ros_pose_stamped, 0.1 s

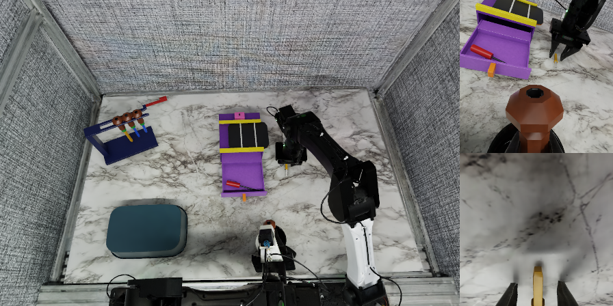R 424 -159 18, -6 0 -100, -8 -100 0, 33. L 157 -67 135, 90 -9 -43, 3 -96 27, 20. Camera 32 49 914, 44 -1 -90, -2 -100 0
right_pose: {position: {x: 0.4244, y: -0.1586, z: 0.0177}, orientation: {x: -0.999, y: 0.041, z: 0.028, w: 0.000}}
right_gripper: {position: 0.0326}
left_pose: {position: {x: 0.1573, y: -0.0671, z: 0.1349}, orientation: {x: 0.842, y: 0.084, z: 0.523, w: 0.106}}
left_gripper: {position: 0.0198}

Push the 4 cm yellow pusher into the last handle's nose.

right_pose: {position: {x: 0.4234, y: -0.1594, z: 0.0165}, orientation: {x: -0.999, y: 0.041, z: 0.028, w: 0.000}}
right_gripper: {position: 0.0000}
left_pose: {position: {x: 0.1574, y: -0.0670, z: 0.1351}, orientation: {x: 0.841, y: 0.084, z: 0.523, w: 0.107}}
left_gripper: {position: 0.0000}
